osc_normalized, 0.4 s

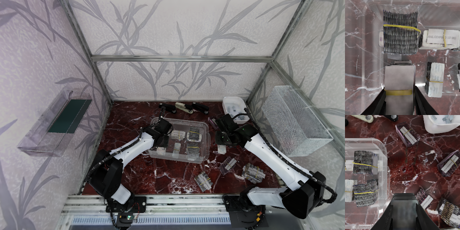R 278 -200 187, 46 -7 -88, -14 -99 0, 31. L 310 136 99, 41 -4 -91, -12 -99 0, 45. Camera -120 76 883, 63 -1 -77, -1 -100 1

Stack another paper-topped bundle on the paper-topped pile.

[0.000, 0.000, 0.000, 0.000, 0.000, 0.000, 0.53, 0.003, 0.002, -0.003, 0.000, 0.004, -0.001, 1.00]
